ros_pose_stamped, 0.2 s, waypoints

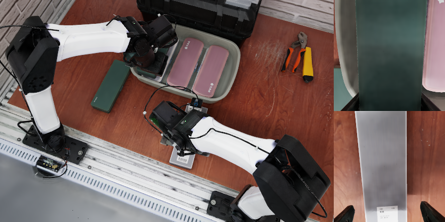R 147 -87 57, 30 -1 -95, 5 -100 2, 87. L 332 112 92, 31 4 -95, 0 -100 -4, 68. Camera -142 -123 898, 38 14 -91, 35 -94 0
right_pose: {position: {x: 0.1467, y: -0.0870, z: 0.0572}, orientation: {x: 0.988, y: 0.026, z: 0.154, w: 0.008}}
right_gripper: {position: 0.0870}
left_pose: {position: {x: 0.3316, y: 0.1123, z: 0.0918}, orientation: {x: -0.988, y: 0.004, z: -0.155, w: 0.020}}
left_gripper: {position: 0.0681}

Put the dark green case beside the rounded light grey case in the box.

right_pose: {position: {x: 0.1474, y: -0.0891, z: 0.0639}, orientation: {x: 0.986, y: 0.020, z: 0.167, w: 0.005}}
right_gripper: {position: 0.0876}
left_pose: {position: {x: 0.3423, y: 0.1068, z: 0.0996}, orientation: {x: -0.986, y: 0.005, z: -0.164, w: 0.002}}
left_gripper: {position: 0.0574}
